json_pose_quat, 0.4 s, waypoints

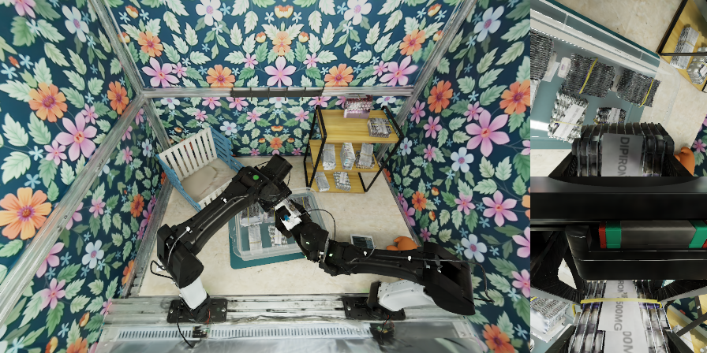R 276 2 228, 91 40 -13, 41 -80 44, 64. L 309 24 240, 39 -28 -88, 43 -79 44, 63. Camera -120 73 885, 63 -1 -77, -1 -100 0
{"right": {"position": [0.276, 0.002, 0.228], "rotation": [0.013, 0.680, 0.318, 0.661], "gripper": 0.064}, "left": {"position": [0.309, 0.024, 0.240], "rotation": [0.195, 0.933, 0.260, 0.154], "gripper": 0.063}}

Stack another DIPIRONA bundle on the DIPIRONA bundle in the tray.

{"right": {"position": [0.276, 0.002, 0.229], "rotation": [0.013, 0.679, 0.321, 0.660], "gripper": 0.089}, "left": {"position": [0.311, 0.023, 0.234], "rotation": [0.191, 0.934, 0.261, 0.151], "gripper": 0.051}}
